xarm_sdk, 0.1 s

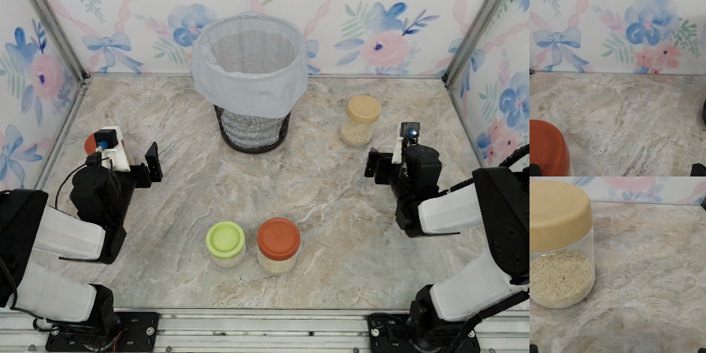R 385 -309 77, 92 -11 -37, -10 -99 6, 94. L 354 292 126, 99 1 -11, 1 -100 1, 94. Camera -121 -1 714, 56 0 -83, 1 -100 0
right.set_servo_cartesian([385.3, -309.1, 77.2, 170.5, -68.3, 3.2])
right.set_gripper_position(850)
left.set_servo_cartesian([354.4, 292.1, 126.4, 172.4, -83.6, 8.4])
left.set_gripper_position(850)

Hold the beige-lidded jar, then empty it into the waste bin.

right.set_servo_cartesian([404.9, -275.7, 96.6, 175.0, -79.5, -6.5])
